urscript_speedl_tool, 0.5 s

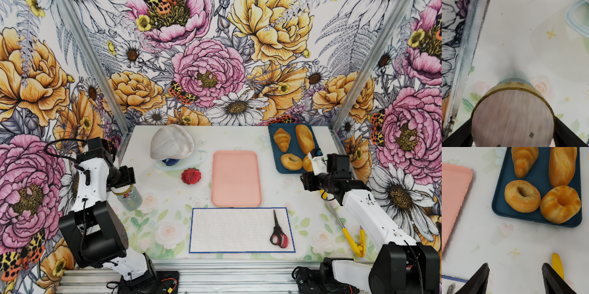R 346 746 472, -11 75 66, 99 0 17, 59. L -389 738 434, -8 97 22, 94 0 35, 82. Camera 886, -1 76 65, 100 1 0

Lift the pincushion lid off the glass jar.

speedl(in_tool([0.000, 0.000, 0.000, 0.00, 0.00, 0.00]), a=5) # right
rq_move(92) # right
speedl(in_tool([-0.016, 0.136, -0.002, -0.01, 0.00, 0.00]), a=5) # left
rq_move(48) # left
